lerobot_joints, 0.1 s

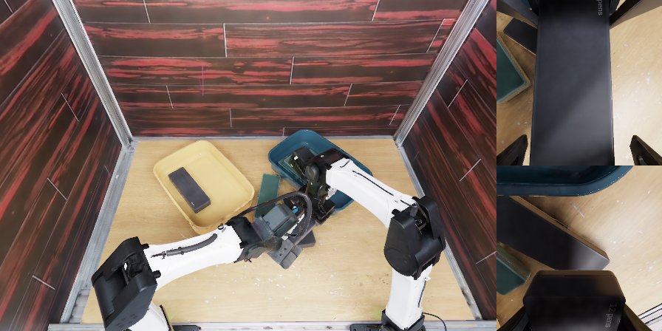R joints 31 111 95 -75 0 79, 312 -117 117, -1 0 -100, -74 -67 0, 68. L joints -59 90 63 -30 -6 -9, 224 -27 127, 37 -42 -83, -74 -67 1, 94. Camera -123 70 896, 63 0 -78, -1 -100 0
{"right_j1.pos": 30.8, "right_j2.pos": 110.6, "right_j3.pos": 95.2, "right_j4.pos": -74.6, "right_j5.pos": 0.0, "right_j6.pos": 78.5, "right_grip.pos": 72, "left_j1.pos": -58.7, "left_j2.pos": 89.9, "left_j3.pos": 63.3, "left_j4.pos": -29.6, "left_j5.pos": -5.6, "left_j6.pos": -9.0, "left_grip.pos": 99}

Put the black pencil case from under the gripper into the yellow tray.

{"right_j1.pos": 30.8, "right_j2.pos": 110.6, "right_j3.pos": 95.2, "right_j4.pos": -74.6, "right_j5.pos": 0.0, "right_j6.pos": 78.5, "right_grip.pos": 59, "left_j1.pos": -58.4, "left_j2.pos": 91.0, "left_j3.pos": 63.2, "left_j4.pos": -29.6, "left_j5.pos": -5.7, "left_j6.pos": -9.0, "left_grip.pos": 100}
